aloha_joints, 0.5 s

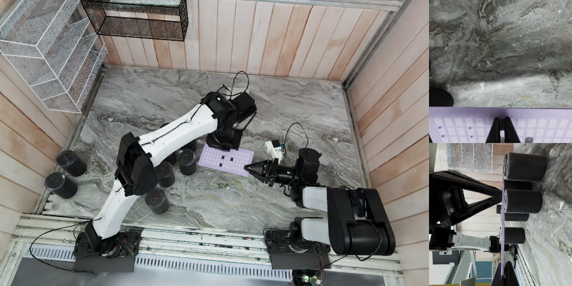R joints -1 76 7 44 -75 61, 210 -147 121, 26 96 -10, 4 -11 -99, 1. L joints -53 131 129 -81 0 -37, 280 -77 129, 8 -11 -99, -29 -95 8, 5. Camera -120 -24 871, 49 -2 -87, -2 -100 1
[-0.931, 2.292, 2.256, -1.409, 0.006, -0.640, 0.05, -0.024, 1.319, 0.122, 0.768, -1.309, 1.072, 0.01]

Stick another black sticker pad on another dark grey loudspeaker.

[-0.893, 2.274, 2.354, -1.538, 0.016, -0.594, 0.00, -0.024, 1.326, 0.116, 0.819, -1.324, 1.079, 0.00]
